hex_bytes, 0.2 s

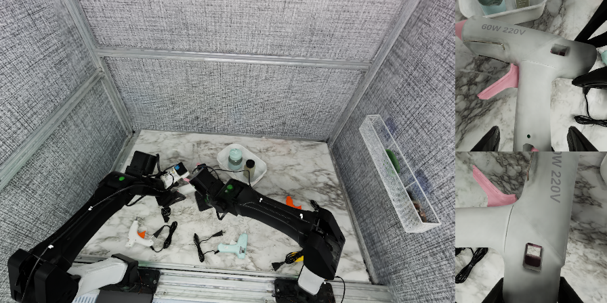R -67 698 375, -32 82 47, 90 11 42, 41. L -164 677 386, 56 76 32, 50 0 -87, 62. Camera 879, 2 76 65, 100 -2 0

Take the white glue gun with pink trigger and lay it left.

800800800800800800FFF8008008008068078074AF
